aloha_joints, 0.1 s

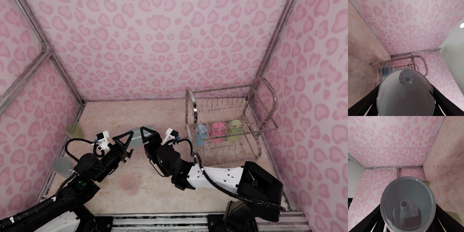R joints 62 84 45 38 27 91, 282 52 267, 82 57 -2, -3 0 -100, 73. L joints -37 49 20 35 0 -81, 266 101 268, 79 -60 8, -15 -7 99, 78. Camera -132 -77 875, 64 1 -76, -1 -100 -2
[-0.644, 0.857, 0.344, 0.606, 0.006, -1.415, 0.84, 1.075, 1.467, 0.789, 0.663, 0.465, 1.589, 0.77]

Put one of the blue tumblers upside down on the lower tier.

[-0.644, 0.857, 0.344, 0.606, 0.005, -1.415, 0.47, 1.074, 1.468, 0.789, 0.664, 0.464, 1.590, 0.34]
